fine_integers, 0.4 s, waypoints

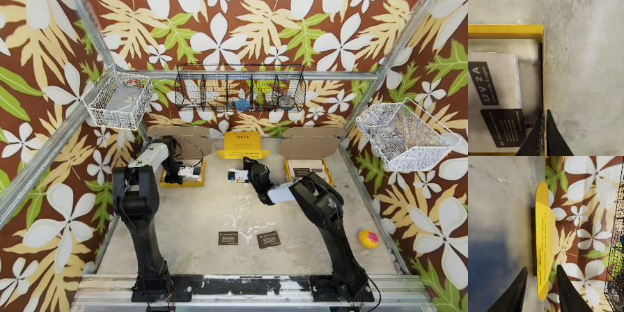R 516 2 61, 92 30 -26, 27 0 96, 40. L 409 315 51, 0 -10 -100, -100 -2 1, 6. Camera -50 64 802, 63 0 -77, 0 -100 0
51578,181,6104,12780,16214,13238,3996,40894,31456,5108,21956,-21409,996,581

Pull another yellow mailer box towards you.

51577,180,6097,12781,16217,13235,3996,41111,31471,6210,21987,-21450,1084,0
